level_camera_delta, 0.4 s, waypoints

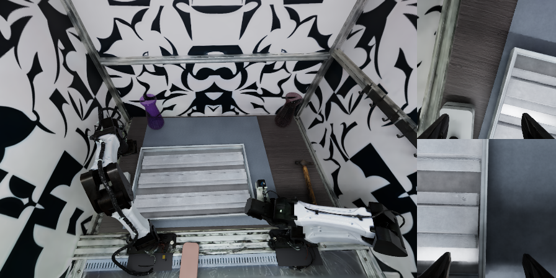R 225 818 246, -3 86 52, 100 -1 6, 73. L -403 751 472, -13 95 28, 96 5 28, 74. Camera 880, 0 80 60, 100 0 0

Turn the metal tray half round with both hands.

R499527507505502501501 L521564536465527490501
